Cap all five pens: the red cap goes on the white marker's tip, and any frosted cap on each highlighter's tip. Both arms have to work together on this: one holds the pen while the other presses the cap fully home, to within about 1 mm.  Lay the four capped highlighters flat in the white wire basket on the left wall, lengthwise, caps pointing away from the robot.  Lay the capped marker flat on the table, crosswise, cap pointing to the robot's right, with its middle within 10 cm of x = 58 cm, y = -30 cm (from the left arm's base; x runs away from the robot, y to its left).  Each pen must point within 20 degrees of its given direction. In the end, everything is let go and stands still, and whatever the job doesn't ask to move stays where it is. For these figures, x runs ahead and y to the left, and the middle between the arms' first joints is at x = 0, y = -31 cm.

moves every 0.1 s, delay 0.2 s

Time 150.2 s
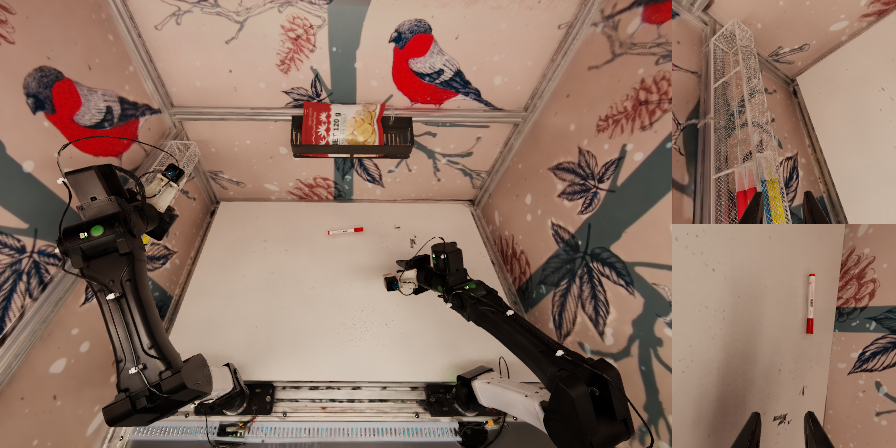C550 R545678360453560565489423563027 L401613363477557579576561478023

L500502500
L499502499
hold
hold
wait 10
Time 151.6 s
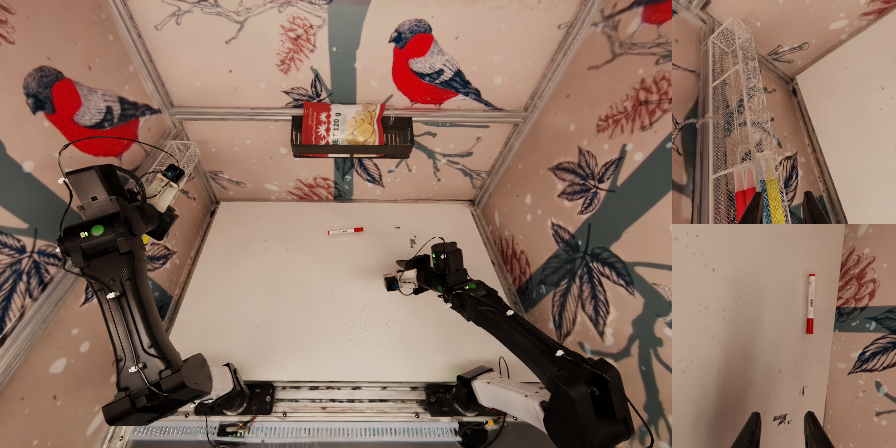C550 R545678360453560565489423563027 L401614363477557579576561478023

done
